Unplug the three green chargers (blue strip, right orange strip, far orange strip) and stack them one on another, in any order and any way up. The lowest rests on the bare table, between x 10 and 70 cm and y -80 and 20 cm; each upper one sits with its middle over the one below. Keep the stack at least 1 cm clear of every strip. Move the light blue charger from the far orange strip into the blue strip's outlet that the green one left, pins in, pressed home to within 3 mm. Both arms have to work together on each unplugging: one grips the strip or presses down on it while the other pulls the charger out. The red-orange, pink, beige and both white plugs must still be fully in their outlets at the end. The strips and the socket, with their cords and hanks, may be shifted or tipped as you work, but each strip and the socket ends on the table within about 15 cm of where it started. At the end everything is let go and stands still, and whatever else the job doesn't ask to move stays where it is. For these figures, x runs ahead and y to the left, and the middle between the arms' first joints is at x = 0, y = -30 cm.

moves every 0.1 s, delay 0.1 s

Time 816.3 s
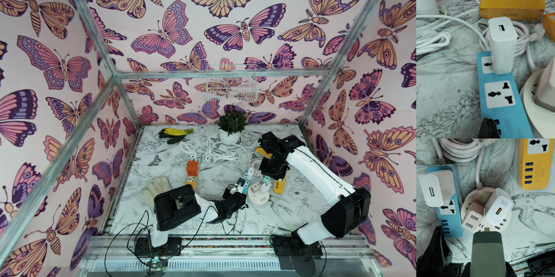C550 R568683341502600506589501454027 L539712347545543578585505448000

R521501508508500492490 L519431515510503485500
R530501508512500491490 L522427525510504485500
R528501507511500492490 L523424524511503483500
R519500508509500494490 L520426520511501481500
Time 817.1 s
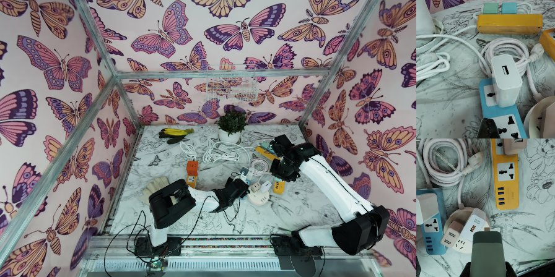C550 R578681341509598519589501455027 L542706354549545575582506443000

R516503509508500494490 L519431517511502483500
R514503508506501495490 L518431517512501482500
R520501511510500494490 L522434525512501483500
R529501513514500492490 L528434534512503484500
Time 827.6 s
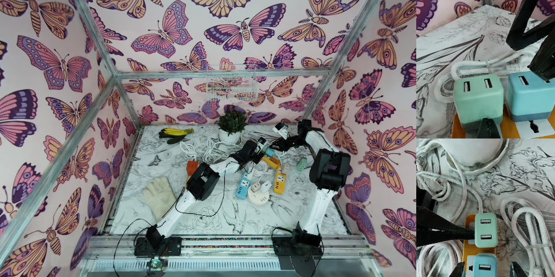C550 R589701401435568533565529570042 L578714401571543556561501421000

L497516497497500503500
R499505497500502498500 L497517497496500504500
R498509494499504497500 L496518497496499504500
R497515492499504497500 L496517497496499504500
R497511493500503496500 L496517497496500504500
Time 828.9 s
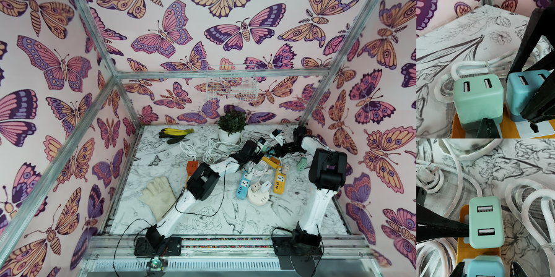C550 R587713398435569532566532568042 L578714401571543556561501421000

R502492499503501496500 L496517497496499504500
R502490500503501496500 L496517497496499504500
R503491499503501496500 L496517497496500504500
R503491499502501496500 L496517497496500504500
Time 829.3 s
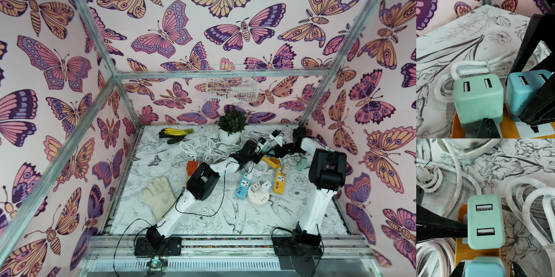C550 R587713398435569532567532568042 L578714401571543556561501421000

R503490499502501496500 L496517497496500504500
R502491499502501497500 L496517497496499504500
R501494498 L496517497496499504500
L496517497496499504500
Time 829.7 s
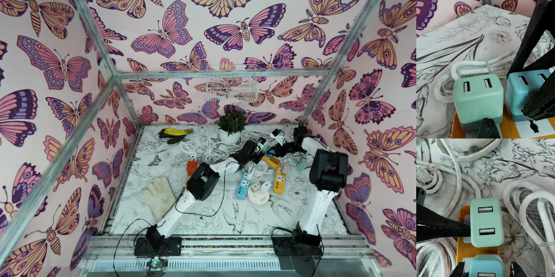C550 R587710398437570534568528568042 L578714401571543556561501421000

R500503499 L497517497496500504500
R500504500 L497517497496500504500
R500503500 L497517497496500504500
R500502500 L496517497497499504500
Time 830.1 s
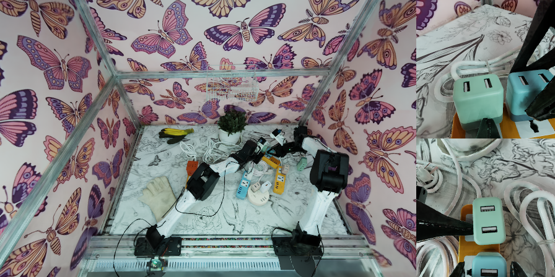C550 R587710398438570534568527568042 L578714401571543556561501421000

R500502500 L496517497497499504500
R500502500 L496517497497500504500
R500502500 L497517497496500503500
L497517497496500503500
L496517497497499504500
R499502500500500500460 L496517497497499504500
R500502500500500500460 L497517497497500504500
R500502500499500500475 L497517497496500503500
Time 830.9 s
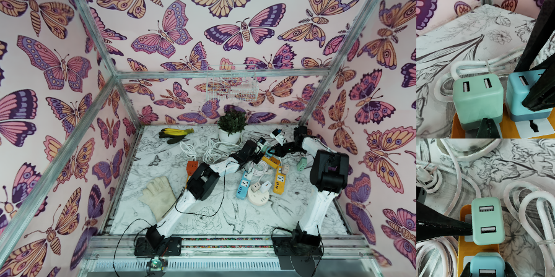C550 R587710398438570534568527568027 L578714400571543556561501421000

R499502500500500500475 L497517497496500503500
R500502500500500500475 L497517497497500503500
R498495502502499501490 L496517497497499504500
R497488505505499502490 L497517497497499504500
R496481506506499503490 L496517497497499504500
R496473507507498503490 L497517497496500503500
R496466507507498503490 L497517496496500503500
R496458507507498503490 L497517497496500503500
R499451510507498503490 L497517497497500504500
R502444513507498503490 L497517497497500504500
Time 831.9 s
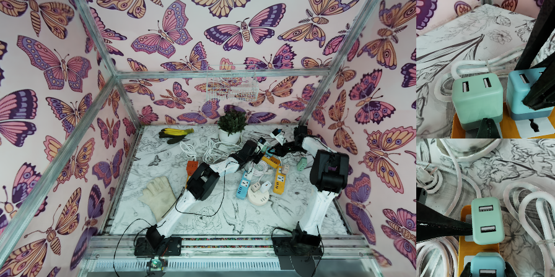C550 R587709398439572534569527567027 L578714400571543555561501421000

R501447513508498505490 L497518497497499504500
R498452512509498506490 L496521497496499504500
R498455511510499507490 L496525497496499504500
R498456511510499507490 L496525497496499505500
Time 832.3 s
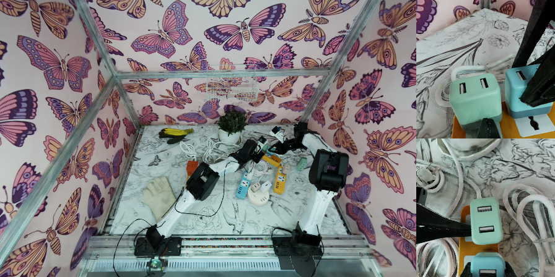C550 R588707398440574531569527568027 L578712400572542555561500420000

R497456511511499507490 L496525497496499505500
R497456512511499508490 L496525497496499505500
R497458511511499508490 L495526497496499505500
R497460511511499508490 L495528497495499505500
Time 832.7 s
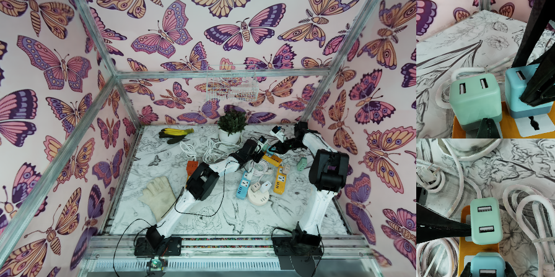C550 R588705399440574531569527567027 L578710401573540555560500420000

R496465510510499508490 L494532496495499506500
R495468509510499508490 L494535496494499507500
R494471508510498507490 L493538495493499508500
R493474507509498506490 L493541494492499508500
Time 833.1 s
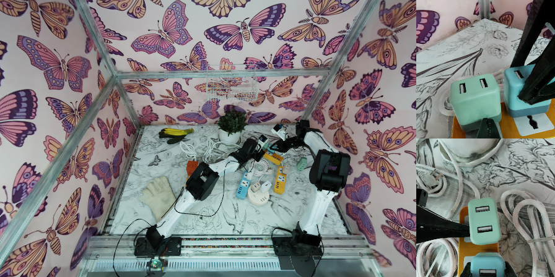C550 R589703400439573532569527567027 L579708401574537556560501420000

R493476506508498506490 L492543494492499509500
R492480506507498505490 L492546493491499509500
R492485505505498505490 L492550493491499510500
R492489504504498505490 L492555491490499511500
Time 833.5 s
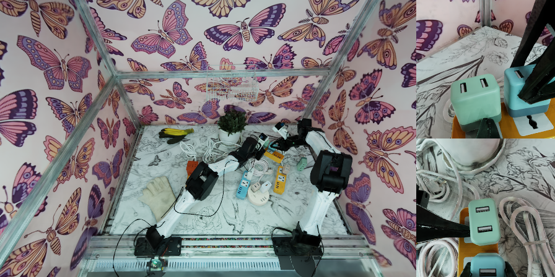C550 R588693403435565540567523571027 L577711400572543555561500420000

R496516495495499499490 L498531496496499505500
R501564487480502495490 L501514500
R507587488473504493490 L501513500
R509583489475504492490 L501512500
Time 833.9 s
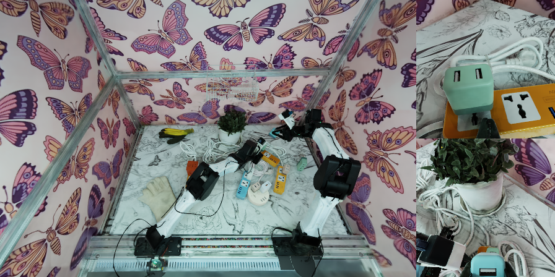C550 R586679404429554546563518576027 L577715400571546554561500420000

R509566492480504491490 L501512500
R510545495487504490490 L501512500
R509526499494503490490 L501513500
R509514501498502491490 L501512500
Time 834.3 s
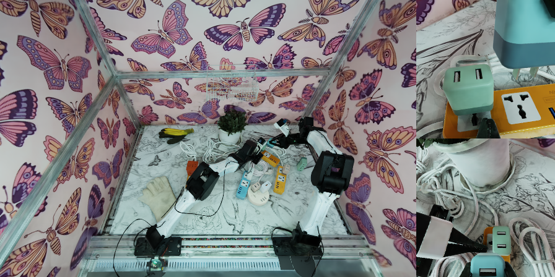C550 R586693401431562537564529571027 L577715400571546554561500420000

R508509502499502493490 L501512499
R506507502499502495490 L500512499
R504504502499501497490 L500512499
R502502501 L500512499
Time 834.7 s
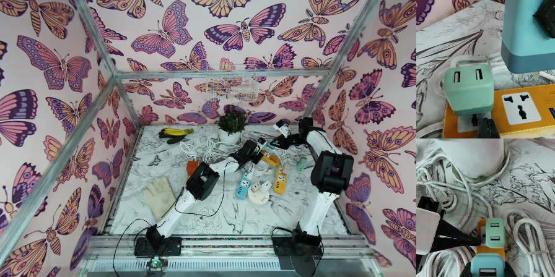C550 R588696401435566538567525570027 L577715400571546554561500420000

L500512499
R500497502 L500512499
R499495502 L500512499
R499496502 L500512499
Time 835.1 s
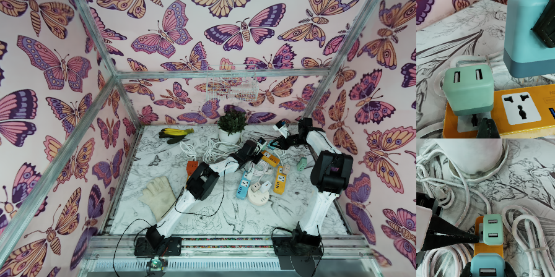C550 R588697401436567537567526570027 L577715400571546554561500420000

R499496502 L500512499
R500496502 L500512499
R499497501 L500512499
R499498500 L500512499
L500512499
L500512499
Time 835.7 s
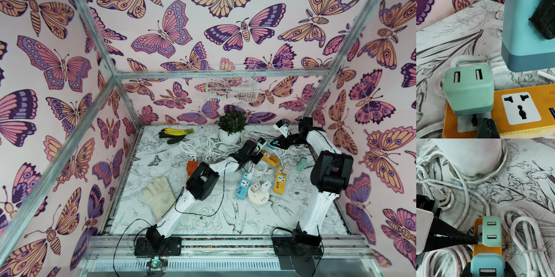C550 R588696402436567537567525570027 L577715400571546554561500420000

L502497501501500499500
L503482503504500497500
L504474504505500496500
R497493486499502501490 L502463501505500496500
R495487473499505502490 L500451499505500496500
R493479461498507502490 L498440497505500496500
R495471472501507501490 L499441498505500495500
R495466477504509499490 L492438494504501494500
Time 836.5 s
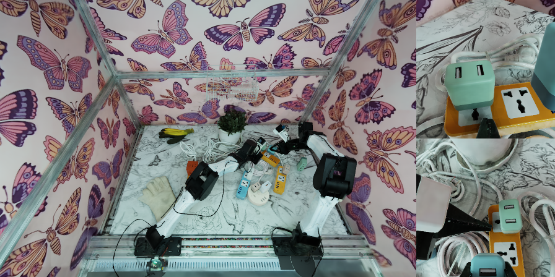C550 R586695391436568536569530566027 L574717397567554551561499421000

R492473474502511499490 L488426493505502490500
R494485476499509499490 L496406502510502485500
R499488489500507498490 L507405506512503483500
R505492501502505497490 L519405512516503480500
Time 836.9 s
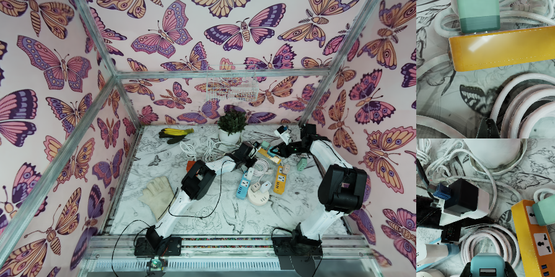C550 R582688384437567540572531562027 L565722392561565545562496421000

R506498502501505497490 L521406514517502480500
R506498501502504497490 L522404515518502479500
R505498501502503498490 L522404516518502479500
R504496500502502498490 L521406516518501480500
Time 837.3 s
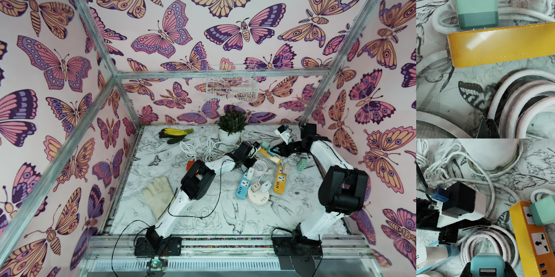C550 R583689385439568541574530560027 L565721392563565544560495420000

R504494501502502498490 L519411516518501481500
R503495500 L517425515516500483500
R497492487500504499490 L504442505510501487500
R496495486499504500490 L499467502505501492500
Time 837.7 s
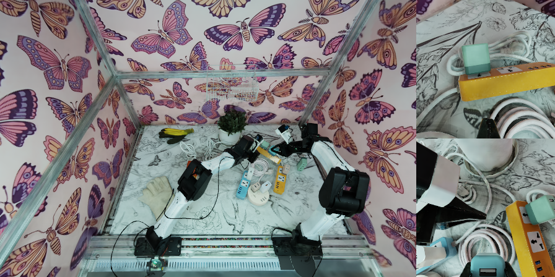C550 R584687384441568544576528559027 L569701394570551549559496420000

R489493476498508500490 L486486490499503496500
R484490473498511500490 L477498484495505499500
R481492469497514500490 L471505479492506500500
R479491471498517499490 L471505475494509498500
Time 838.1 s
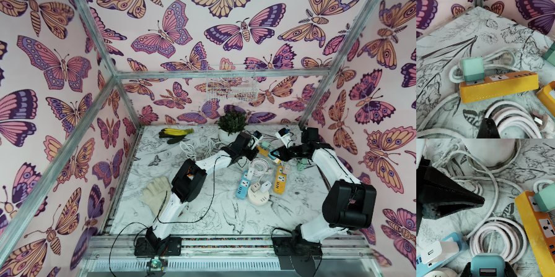C550 R578685374445569547581528552027 L563696389573551544556491418000

R479493475498520499490 L473507470495512497500
R483498480497519499490 L478510470496512497500
R482501482497523498490 L483513470501514495500
R482504484498526497490 L484516469505516492500
